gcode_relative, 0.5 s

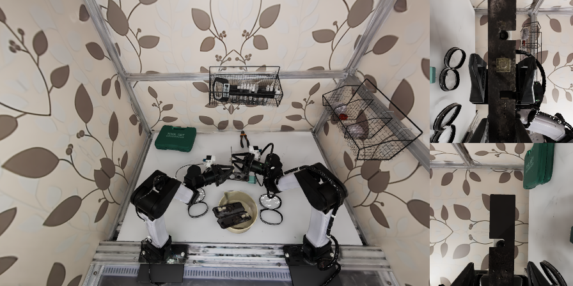R 376 -11 180, 43 90 1, 1 0 -100, 49. L 315 8 178, 38 -92 1, 0 1 100, 24. Camera -145 48 887, 66 4 -75, 1 -100 -4

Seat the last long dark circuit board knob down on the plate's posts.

T1 G91 G1 X-0.4 Y3.1 Z-0.2 A0.0 B0.0 C0.0 S49.9
T2 G91 G1 X0.3 Y0.2 Z0.4 A0.0 B-0.1 C0.1 S18.9
